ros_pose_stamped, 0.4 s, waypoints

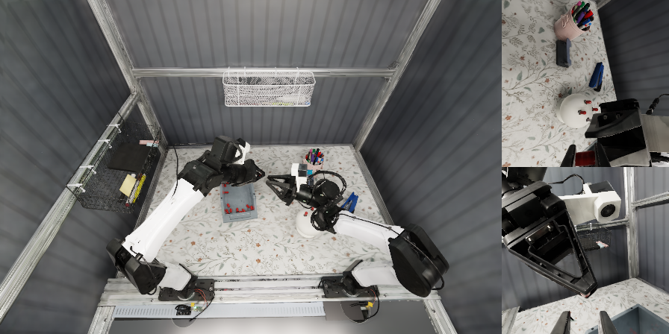R 271 -8 317, 32 92 23, 94 -30 -13, 22. L 283 29 336, 37 -72 -58, -22 -68 70, 18. Camera -139 62 887, 64 0 -77, -2 -100 -1
right_pose: {position: {x: 0.2711, y: -0.0081, z: 0.3171}, orientation: {x: -0.531, y: -0.324, z: -0.607, w: 0.495}}
right_gripper: {position: 0.0225}
left_pose: {position: {x: 0.2833, y: 0.0288, z: 0.3363}, orientation: {x: 0.890, y: -0.027, z: 0.221, w: 0.399}}
left_gripper: {position: 0.0176}

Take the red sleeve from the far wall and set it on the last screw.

right_pose: {position: {x: 0.2770, y: 0.0044, z: 0.3209}, orientation: {x: -0.530, y: -0.325, z: -0.607, w: 0.495}}
right_gripper: {position: 0.0230}
left_gripper: {position: 0.0133}
